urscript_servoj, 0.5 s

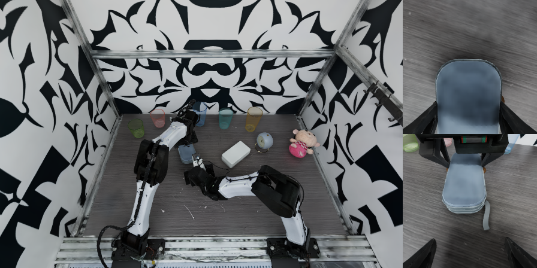R joints 60 120 66 13 32 25, 337 83 41, 78 28 -56, 33 -94 0, 89. L joints -22 134 113 -52 -12 -38, 497 148 43, 32 11 -94, 32 -95 0, 75. Camera -121 69 890, 62 -1 -78, -1 -100 1
servoj([1.0403, 2.0964, 1.1491, 0.2196, 0.5607, 0.4287]) # right
rq_move(3) # right
servoj([-0.3862, 2.3348, 1.9700, -0.9128, -0.2117, -0.6621]) # left
rq_move(44) # left

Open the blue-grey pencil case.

servoj([1.0342, 2.1830, 1.2397, 0.2697, 0.5965, 0.4072]) # right
rq_move(0) # right
rq_move(71) # left
